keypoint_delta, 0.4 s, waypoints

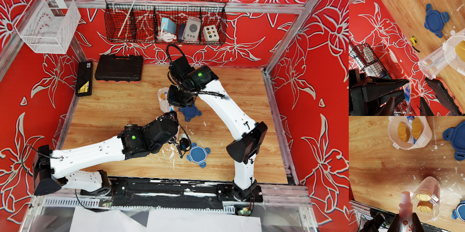R -2 669 424, -38 91 15, 91 40 -10, 17. L -6 659 359, 33 45 83, -56 80 -21, 29. Camera 908, 1 88 48, 100 -1 0

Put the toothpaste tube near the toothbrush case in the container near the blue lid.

R500500500515507498485493502 L502503501501497500497505498
